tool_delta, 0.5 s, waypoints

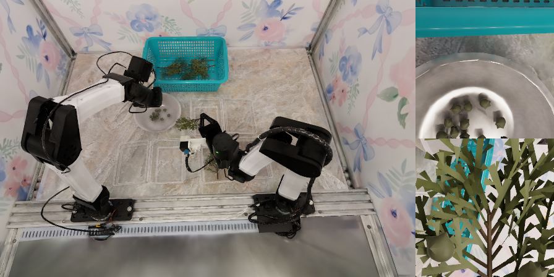R -11 702 447, -37 8 93, -23 -97 0, 7. L -194 747 549, 20 88 42, 98 -19 -7, 25. Camera 838, 0 89 46, 100 0 0

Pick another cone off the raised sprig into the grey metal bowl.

R500500500500500500493 L482582406489499471499
